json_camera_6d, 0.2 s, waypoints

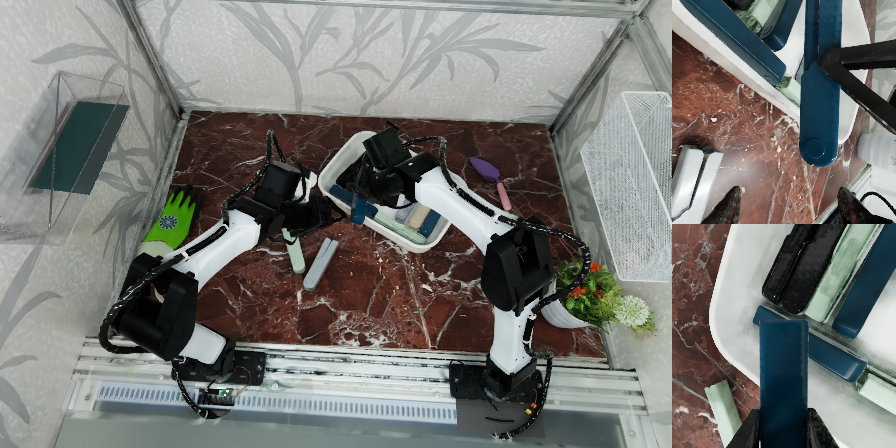R 66 -77 971, -35 8 93, 89 32 31, 25. L -9 -9 927, 70 7 71, 70 -31 -65, 60. Camera 950, 1 -47 -88
{"right": {"position": [0.066, -0.077, 0.971], "rotation": [0.275, -0.944, 0.180, 0.894, 0.320, 0.313], "gripper": 0.025}, "left": {"position": [-0.009, -0.009, 0.927], "rotation": [-0.173, -0.948, 0.268, 0.696, -0.310, -0.647], "gripper": 0.060}}

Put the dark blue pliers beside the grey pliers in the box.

{"right": {"position": [0.140, -0.109, 1.001], "rotation": [0.464, -0.879, 0.108, 0.886, 0.462, -0.046], "gripper": 0.014}, "left": {"position": [-0.023, 0.026, 0.945], "rotation": [0.163, -0.950, 0.268, 0.895, 0.028, -0.446], "gripper": 0.070}}
